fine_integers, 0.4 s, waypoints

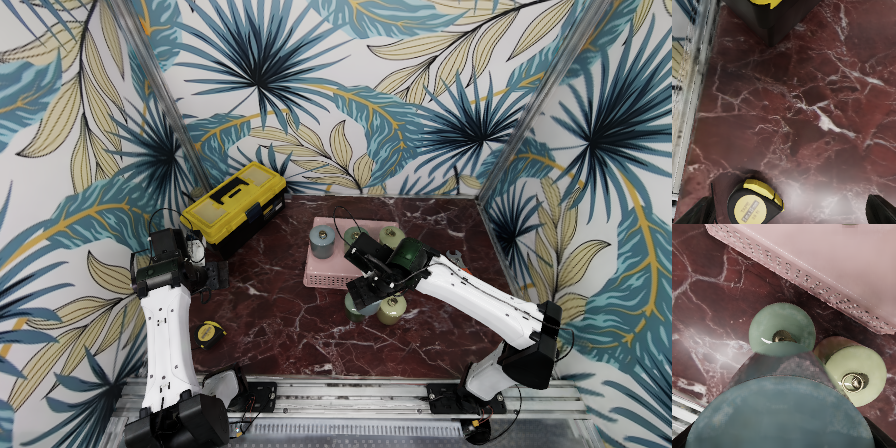R 210 -38 211, 23 13 -96, 44 -90 -1, 79. L 243 385 207, 45 9 -89, 19 -98 0, 89. Camera -97 59 880, 62 -1 -79, 0 -100 2
20991,-3782,21099,-29641,-6890,-3981,7885,24321,38469,20702,-29978,-2797,-7277,8856

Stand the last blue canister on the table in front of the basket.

23873,9098,17640,-27518,-11054,-4498,3799,24298,38553,20707,-29943,-2786,-7165,8940
